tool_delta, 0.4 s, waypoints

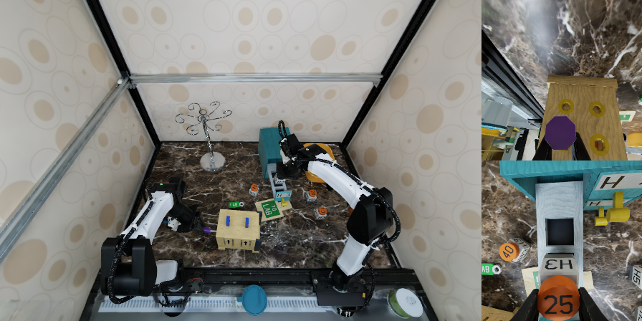R 186 707 514, -14 93 35, 99 12 7, 36. L -147 763 299, 51 85 -13, 10 10 99, 17. Camera 883, 0 76 65, 100 -1 0

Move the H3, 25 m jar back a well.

R498499512500497500489 L500500500500500500483
